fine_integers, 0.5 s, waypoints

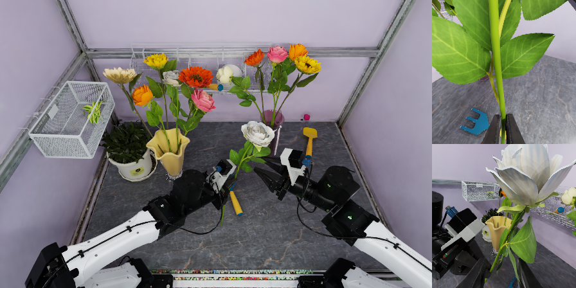R 235 -56 352, 55 84 3, 83 -55 7, 37. L 251 16 250, 60 -74 -30, -79 -61 -7, 4. Camera -139 64 889, 64 0 -77, 0 -100 0
23485,-5626,35246,-15736,-9301,-16956,3661,25074,1557,24995,19609,-10233,14961,392

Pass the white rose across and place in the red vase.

21571,-4609,35550,-14994,-9426,-16930,3586,24348,999,29725,17004,-10764,16164,0
